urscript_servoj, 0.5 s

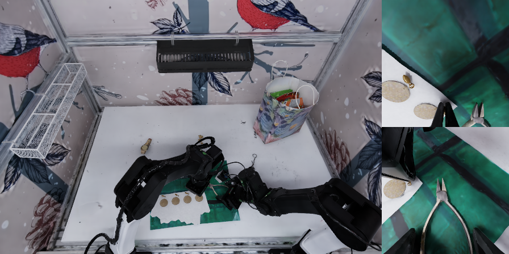R joints 38 88 24 19 -11 -12, 248 -67 18, 42 58 -70, 81 -58 0, 72. L joints -46 116 81 -54 1 -102, 255 32 23, 0 0 -100, 82 -57 0, 4. Camera -123 64 886, 64 0 -77, -2 -100 -1
servoj([0.6625, 1.5425, 0.4200, 0.3385, -0.1890, -0.2063]) # right
rq_move(56) # right
servoj([-0.7969, 2.0169, 1.4153, -0.9511, 0.0241, -1.7729]) # left
rq_move(243) # left

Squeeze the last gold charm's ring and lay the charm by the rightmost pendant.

rq_move(57) # right
servoj([-0.7969, 2.0261, 1.4146, -0.9511, 0.0241, -1.7698]) # left
rq_move(248) # left
